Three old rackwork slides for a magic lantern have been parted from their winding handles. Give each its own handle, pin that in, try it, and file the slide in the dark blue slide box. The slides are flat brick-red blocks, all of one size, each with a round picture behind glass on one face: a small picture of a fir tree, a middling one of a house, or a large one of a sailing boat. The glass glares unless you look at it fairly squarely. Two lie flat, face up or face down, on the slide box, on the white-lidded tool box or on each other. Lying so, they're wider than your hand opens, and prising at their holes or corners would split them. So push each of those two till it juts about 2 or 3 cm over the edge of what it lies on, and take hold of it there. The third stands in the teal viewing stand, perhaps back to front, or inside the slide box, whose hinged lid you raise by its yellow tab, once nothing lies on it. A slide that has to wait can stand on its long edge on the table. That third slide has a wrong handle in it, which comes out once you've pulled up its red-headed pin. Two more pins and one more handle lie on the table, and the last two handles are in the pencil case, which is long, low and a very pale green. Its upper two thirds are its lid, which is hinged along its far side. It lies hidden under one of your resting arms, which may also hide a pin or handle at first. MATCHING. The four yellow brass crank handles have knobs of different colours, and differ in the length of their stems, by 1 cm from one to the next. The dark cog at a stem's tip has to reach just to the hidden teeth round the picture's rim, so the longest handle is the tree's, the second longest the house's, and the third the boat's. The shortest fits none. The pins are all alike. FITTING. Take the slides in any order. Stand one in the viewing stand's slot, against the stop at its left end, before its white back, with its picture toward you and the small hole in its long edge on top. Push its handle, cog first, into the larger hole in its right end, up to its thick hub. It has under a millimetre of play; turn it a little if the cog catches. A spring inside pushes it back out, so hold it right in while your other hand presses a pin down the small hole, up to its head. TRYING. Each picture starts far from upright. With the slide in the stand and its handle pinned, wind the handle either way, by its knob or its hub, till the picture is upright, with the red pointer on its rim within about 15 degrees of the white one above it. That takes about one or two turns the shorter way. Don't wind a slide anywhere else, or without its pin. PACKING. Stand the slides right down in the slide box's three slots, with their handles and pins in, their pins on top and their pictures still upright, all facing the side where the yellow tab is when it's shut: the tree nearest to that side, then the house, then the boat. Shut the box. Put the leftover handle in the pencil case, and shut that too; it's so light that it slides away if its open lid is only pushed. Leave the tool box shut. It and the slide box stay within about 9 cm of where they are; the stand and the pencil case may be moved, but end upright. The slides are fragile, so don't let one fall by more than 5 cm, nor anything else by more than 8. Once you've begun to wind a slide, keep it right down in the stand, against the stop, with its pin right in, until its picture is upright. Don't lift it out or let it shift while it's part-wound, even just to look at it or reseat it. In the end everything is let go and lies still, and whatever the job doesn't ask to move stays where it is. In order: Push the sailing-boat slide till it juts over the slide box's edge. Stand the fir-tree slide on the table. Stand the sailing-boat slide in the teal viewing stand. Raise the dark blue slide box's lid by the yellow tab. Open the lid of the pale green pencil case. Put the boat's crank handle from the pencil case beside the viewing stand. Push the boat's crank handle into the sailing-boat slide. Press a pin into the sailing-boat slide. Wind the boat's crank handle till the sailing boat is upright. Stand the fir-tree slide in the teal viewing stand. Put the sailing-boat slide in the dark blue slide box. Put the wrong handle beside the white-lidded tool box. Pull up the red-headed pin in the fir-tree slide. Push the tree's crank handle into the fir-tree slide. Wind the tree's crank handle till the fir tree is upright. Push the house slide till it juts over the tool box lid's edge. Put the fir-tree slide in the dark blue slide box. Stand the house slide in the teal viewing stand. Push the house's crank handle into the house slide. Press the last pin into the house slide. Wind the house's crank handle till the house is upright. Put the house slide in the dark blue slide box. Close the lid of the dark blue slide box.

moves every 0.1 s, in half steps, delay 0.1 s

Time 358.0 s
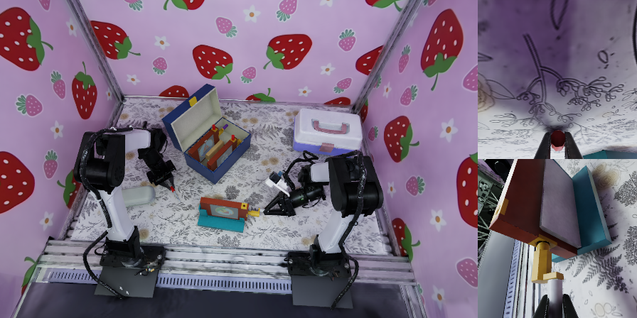C556 R526711337412539475512571570012 L439727367528592473583490555011

R486496505498502500500 L500458496
R482496505 L504448498504502498490
R480492507 L508442502510504495490
R480486509506502508500 L518440495519512489490
